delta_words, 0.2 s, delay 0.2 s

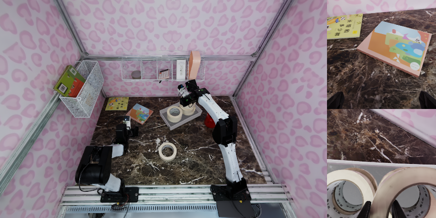R 135 746 664, -31 83 46, 84 1 54, 25. L -236 805 501, 0 46 89, 100 6 -3, 92. Camera 879, 0 78 63, 100 1 0

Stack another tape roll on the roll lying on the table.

R up 6 away 1 tipaway 1 close 4 L right 0
